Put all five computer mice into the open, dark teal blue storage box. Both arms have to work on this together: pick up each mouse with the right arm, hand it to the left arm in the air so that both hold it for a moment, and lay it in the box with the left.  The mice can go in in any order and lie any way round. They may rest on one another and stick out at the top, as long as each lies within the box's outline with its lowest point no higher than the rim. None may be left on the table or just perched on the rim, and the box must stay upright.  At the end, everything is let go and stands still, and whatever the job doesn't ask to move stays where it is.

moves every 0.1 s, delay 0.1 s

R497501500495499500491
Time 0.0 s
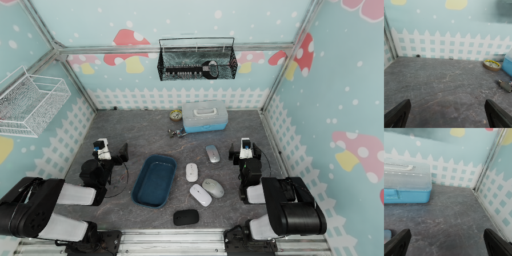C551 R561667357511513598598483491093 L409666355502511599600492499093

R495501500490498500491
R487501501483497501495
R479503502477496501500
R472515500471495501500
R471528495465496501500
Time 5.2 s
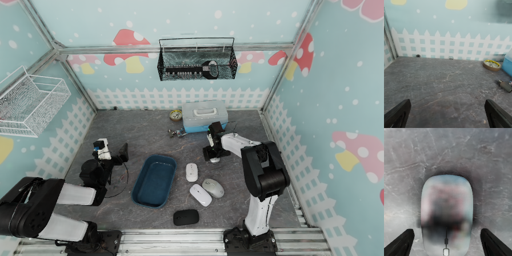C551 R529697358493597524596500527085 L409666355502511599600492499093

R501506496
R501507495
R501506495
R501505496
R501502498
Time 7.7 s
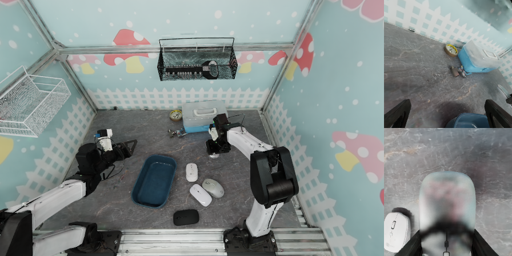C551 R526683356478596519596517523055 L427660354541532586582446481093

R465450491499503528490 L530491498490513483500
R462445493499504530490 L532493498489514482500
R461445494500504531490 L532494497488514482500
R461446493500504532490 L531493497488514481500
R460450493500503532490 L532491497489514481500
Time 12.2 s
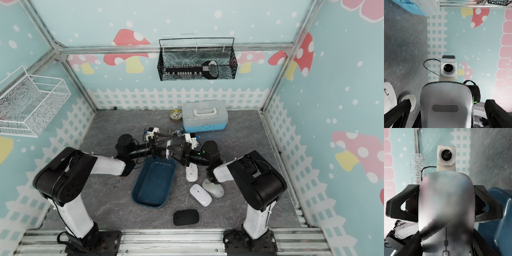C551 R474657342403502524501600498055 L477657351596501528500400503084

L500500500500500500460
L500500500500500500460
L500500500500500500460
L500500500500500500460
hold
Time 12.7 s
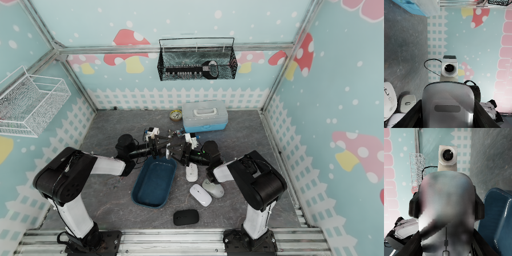C551 R474657342403501524501600499055 L477658351596501528501400503056

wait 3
R501500500500500500530
R501500499500500500530
R508500499500500500525 L494500499
R515500499 L489499499
R523501496502498498500 L483499496502502502490
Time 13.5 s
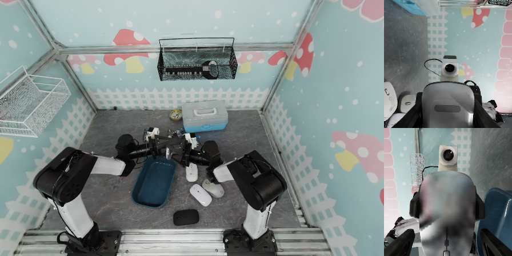C551 R474657342403501524501600499084 L477658351596501528501400503055

R529501491504496497500 L479499493504504503490
R523501483508490493500 L481499485509510507490
R515503474511485489500 L487496477514515510490
R510506468512482485500 L492494470518520512490
R509509465513482484500 L493493469520522512490
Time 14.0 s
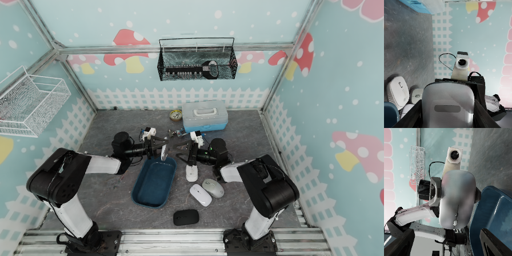C551 R481655339402505518507599510084 L472660349597507521508400498055

R510511466513482483500 L492494470520522512490
R511513467513482483500 L491497469519522512490
R512514466512481483500 L490499466517522513490
R513515465511481483500 L489500464516522513490
R514515463510481483500 L487501460515522512490
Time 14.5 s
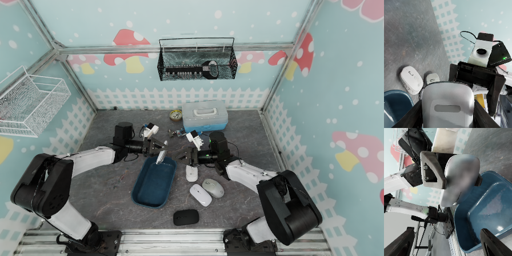C551 R483654329402522501521591536084 L472658343598522501521407471055

R515515460510481482500 L486501457514523512490
R515513458510481483500 L486502457513523512490
R515512458511482483500 L487506458512522513490
R514512458511482482500 L487509459511522514490
R515511459512483482500 L488508459511522514490
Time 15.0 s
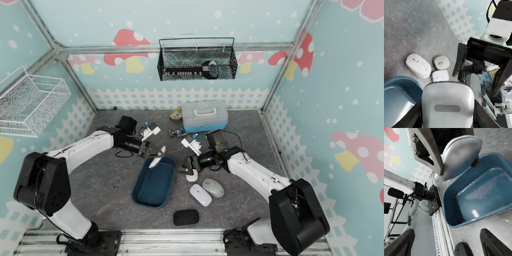C551 R487656319410541487527576559084 L469657335591539485525420445055

R516513461512483482500 L489507461512522513490
R516515462512483482500 L488507463512521513490
R516519464512483482500 L488510464512521514490
R516521465512484482500 L488509466513521514490
R517525467513485482500 L488510467514521513490
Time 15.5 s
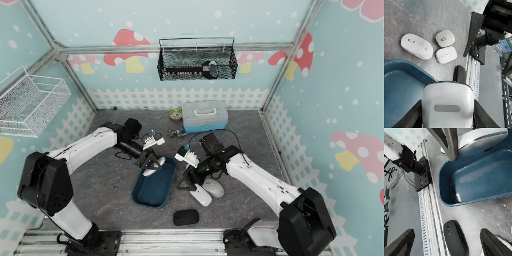C551 R489660307424561480525557579084 L466662324576559472522437426055

R518528467513485482500 L487510469514520512490
R519535467512485481500 L486510469515520512490
R520538467512486480500 L485514467514519513490
R520539469512486480500 L485517466513519514490
R520537470513487481500 L485518468514519513490
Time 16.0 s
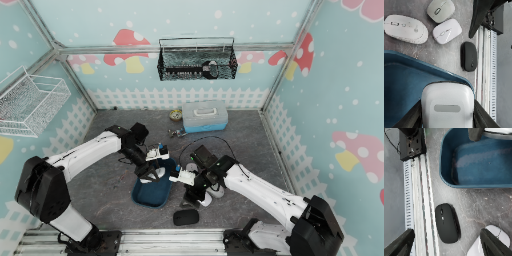C551 R492668295441579480513533593084 L465668316556576469510456411055

R519536475514487482500 L485518472514519513490
R518535478514488482500 L485518475515519513490
R517534485515488482500 L486517480515519513490
R515534489516488482500 L487518484515518513490
R514530495514490484500 L488524489513516512490
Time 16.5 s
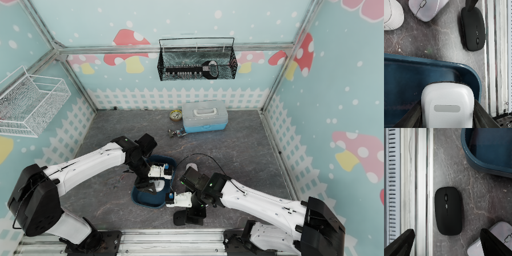C551 R495679285461591488496512599084 L463676307535590474492475404055

R514528498511492485500 L488531492512514510490
R514521501507497488500 L489533494507509507490
R513516500503499491500 L490532496504505504490
R513512499500501493500 L493528497501502502490
R513512497498501494500 L494525495
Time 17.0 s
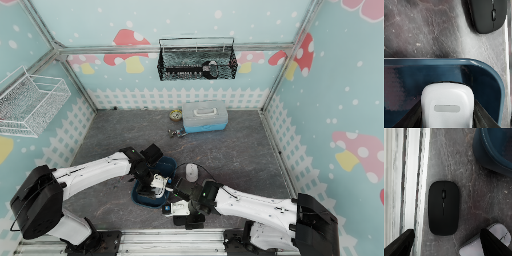C551 R496684285471596498487498599084 L461687306523596482481487403055

R512512495497501494500 L494521494
R512512495497502494500 L494517492497501501490
R511510495497502495500 L494514491497501501490
R508506497497502496500 L493513490496501502490
R505502498498501498500 L492513489496501502490
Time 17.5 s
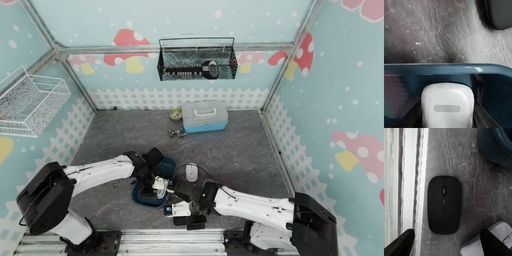C551 R498686285474597498487499599084 L461694307524596485480489403055

R503501498 L492514489496501502490
R501500498 L491513488495501503490
L491510488495501503490
L492507488495501502490
L491505488496501502490
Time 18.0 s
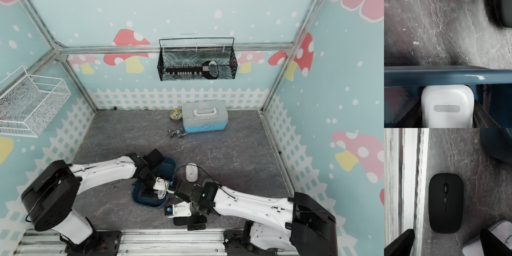C551 R498687284475597497487500599084 L462697307523596485481489403055

L491504487496501502490
L490504487495501503490
L491503487495501502490
L492502488496501502490
L494501490496501502490
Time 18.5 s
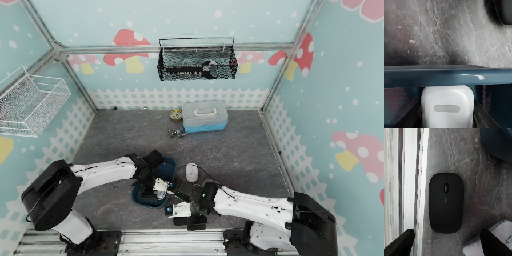C551 R499687284476597497488500599084 L461698306522596484480488403055

L497499494
L499498497
L499498497
L500498497
L500498498
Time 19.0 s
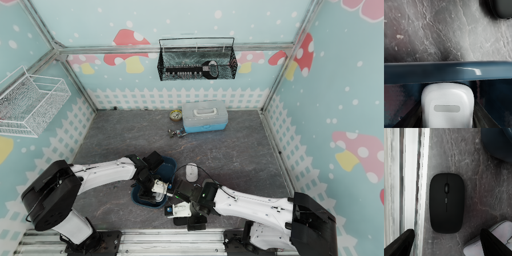C551 R499687284475597497487500599084 L459698305521596481479486403055

hold
L501499501
L502499502
L502499503
L502499503
L502499503
R500504500 L502499503501499499514
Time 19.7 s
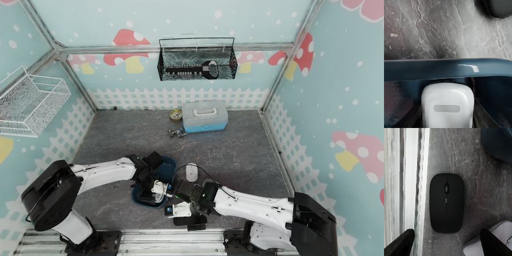C551 R498687284475597497487500599084 L459698304520596480479484403055

R500509499 L502499503501499499511
R500516499 L502496503501499499510
R497520500 L502495504
R495521502 L500482505
R493519503 L499471505
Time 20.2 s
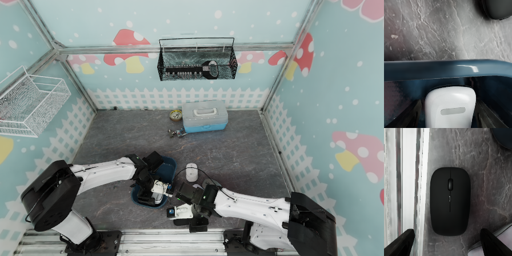C551 R501691283477597496488501599084 L459698304521596479479484404066

R493516503 L498466504
R492510503 L496475502
R493508503 L493482499
R494507502 L492486497
R496507501 L494484499
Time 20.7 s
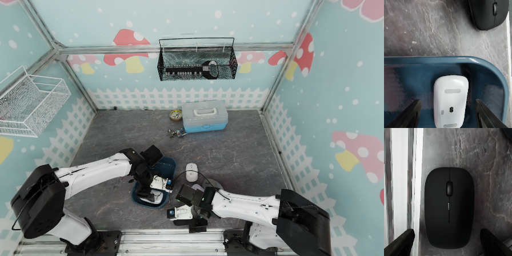C551 R500696283476597496488501599084 L460688305522596481480485403066

R497507501 L495484502
R497507501 L495486502
R497506501 L495488502
R498506501 L496488501
R498506501 L497488502
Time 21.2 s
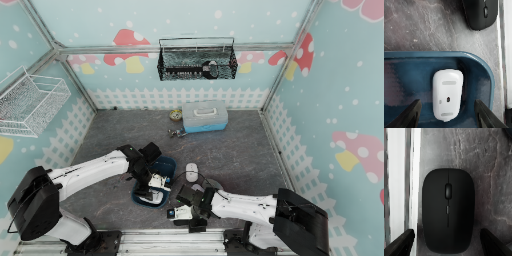C551 R499697284475597497488500599084 L459683305521596480480484403066

R498506501 L497489502
R498506500 L497492502
R498505500 L497495502
R498504501 L497497502
R498504500 L498497502
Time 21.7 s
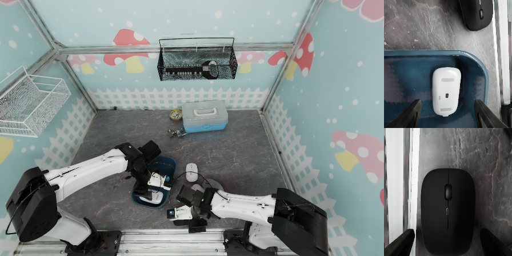C551 R499698284475597497488500599084 L459681305521596479480484403066

R498504500 L498497503
R498503500 L499497502
L499498502
hold
hold
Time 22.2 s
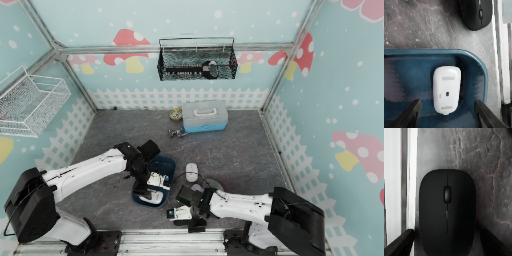C551 R499699284475597497488500599084 L459680305522596480480484403066

hold
hold
hold
R500500501500501500460 L500497502498498498526
R500500501500501500460 L500494503496495497526
R500500501500500500460 L502487505492491494514
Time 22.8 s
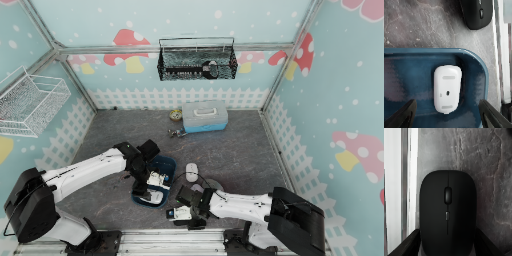C551 R499699284475597497488500599061 L458680306522596480481485403085

R500500500500500500460 L504481505489489491500
R500500500500500500460 L506477506486487489500
R500500501500500500460 L506476505484486489500
R500491500 L507477504482486489500
R501482500 L508479503480486489500
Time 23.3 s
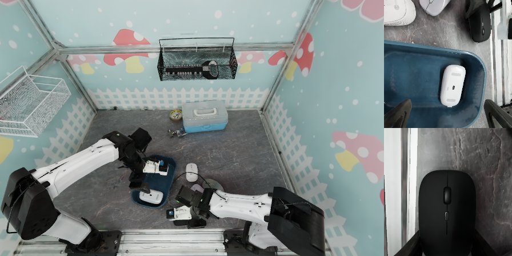C551 R499699284475597497488501599056 L458670312536591479493480402091

R499467502498503502490 L508483502480486490500
R496454505496505505490 L508485502480487490500
R495454505495505507490 L508489500483489492500
R497455507491508508490 L508490502483489491500
R499457507487510509490 L508492503483489491500
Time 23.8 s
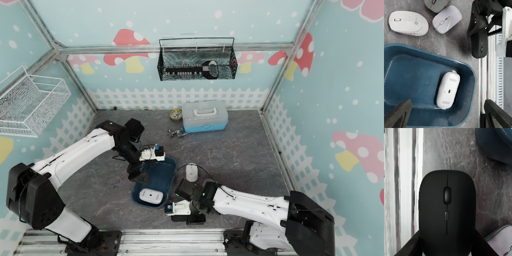C551 R497688285471596495492502600056 L459662316550582473505466406092

R499464505488509508490 L508494503484490492500
R495463508487510511490 L508497505484489491500
R493463511486511513490 L509498507483488490500
R491459517484514515490 L509499511482486488500
R488457519483514517490 L509501513481485488500
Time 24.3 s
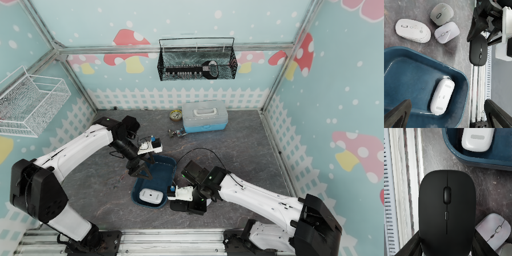C551 R497676291460591487507517598056 L459659320561573470513454412092

R487459517482514517490 L510501513482485487500
R487463516481513517490 L511501514482485486500
R487467515481513518490 L511502514482484486500
R486469517481514518490 L510504514481484486500
R485474518481514519490 L510506514481484486500
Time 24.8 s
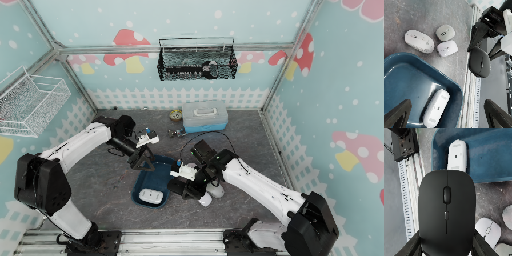C551 R493665301442579481523539589056 L460657326576560473522439424092

R484476521482514520490 L510506515481485486500
R483479524484515520490 L509506515481485486500
R483481525485515521490 L509506516481485486500
R483484525485515521490 L508506516481485486500
R485488525484515520490 L508505517482485485500
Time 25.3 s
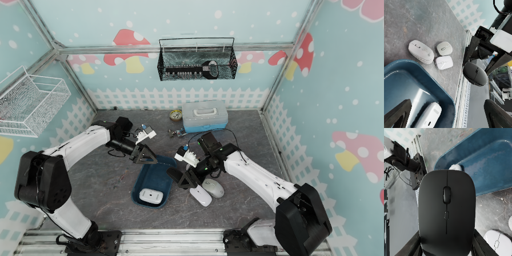C551 R489661309424562480532562572056 L462657331587545480526424440092

R485488526484515520490 L508504518482485485500
R485486528484515521490 L507501518483485485500
R486484529485515521490 L507496519485485485500
R486483530486516521490 L506491519487485485500
R487482531487516521490 L506489521489485484500
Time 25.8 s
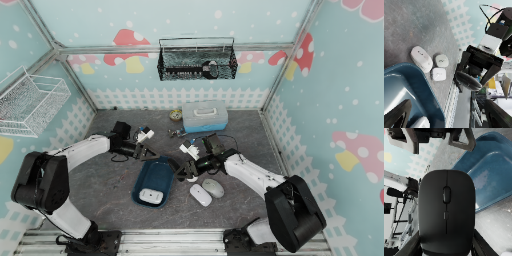C551 R485662318411543486533582548056 L463661336595531491526410465092

R487481532488516521490 L506488522490486484500
R487479534489516521490 L506488523490486484500
R488477535490516521490 L505485523491486485500
R489475535490517521490 L505485522492486485500
R490474536491517521490 L504489522491485486500
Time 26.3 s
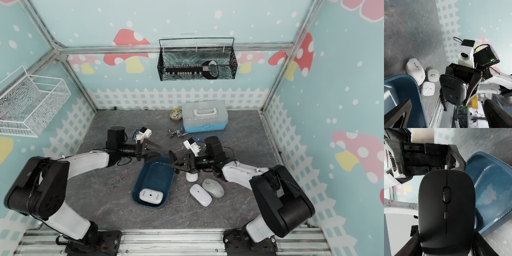C551 R481664327403525499524595520056 L464660343598516507517403484092

R492474535492518520490 L504494521490485487500
R493474534493519519490 L504495518489485487500
R495474529495517517490 L503495515492487489500
R495475524497515515490 L504497511493489490500
R496478518500511512490 L505499507496493493500
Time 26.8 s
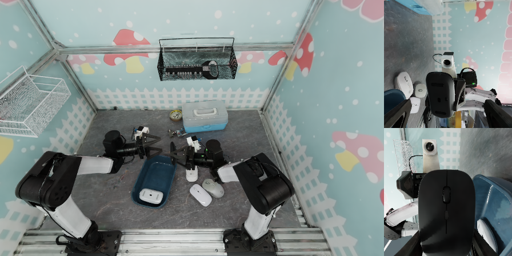C551 R478663338402510515510599498056 L464658350597506523506400499092

R497481514503508509490 L506502503497495495500
R497483510505506506490 L511504500499497497500
R496484508506504505490 L515506498
R495485506506503504490 L519508498
R495486506507503503490 L519508499
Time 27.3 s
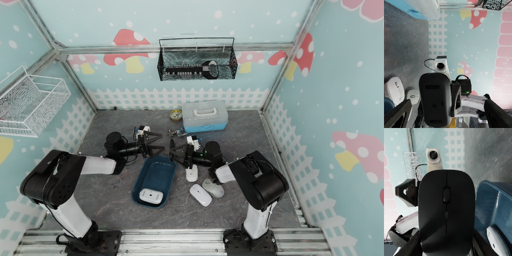C551 R477661340402505520504600493056 L467656352596502527502400502092

R495485507507503503490 L517507501
R495485508507503503490 L515505502
R496485508507503503490 L513503503
R496486508507503503490 L512502503
R496486508507503503490 L512503502
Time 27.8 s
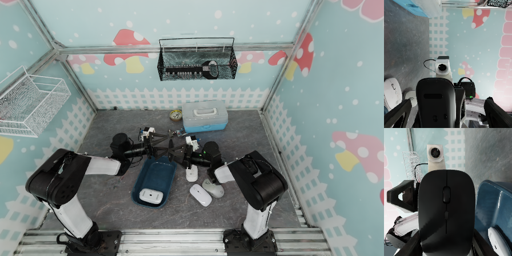C551 R475661340402505520504600493056 L472657351596503528502400503092

R495486508507503503490 L513503502
R496486508507503503490 L511504501
R497485508507503503490 L508504501
R497486507507503503490 L506504501
R497486507507503503490 L505504501
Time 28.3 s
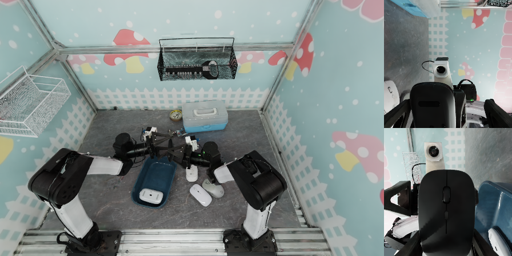C551 R475661340402505521504600493056 L475657352596503528502400503092

R497486507507502503490 L505504501
R498487506506502503490 L504503500
R500490505505502502490 L502499500
R501495502503501501490 L501497500
R500498501 L500498500
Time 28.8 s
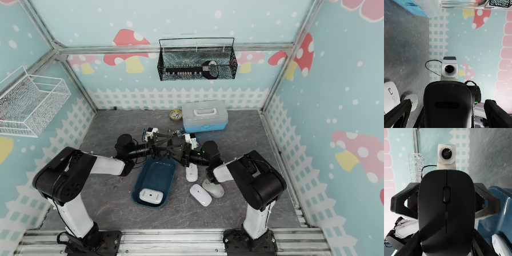C551 R474658341403502523501600497056 L476658352596502528501400503092

hold
hold
hold
L500502500
hold
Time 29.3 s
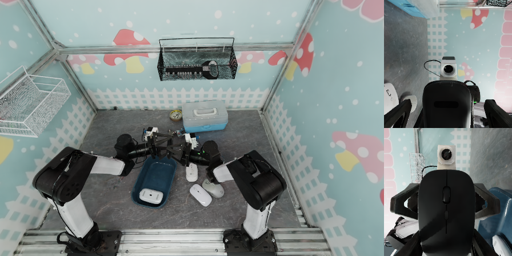C551 R474657342403501523501600498056 L476658352596501529501400502092

hold
hold
hold
L500501499499501500460
L500501499499501500460
L500501500499500500460
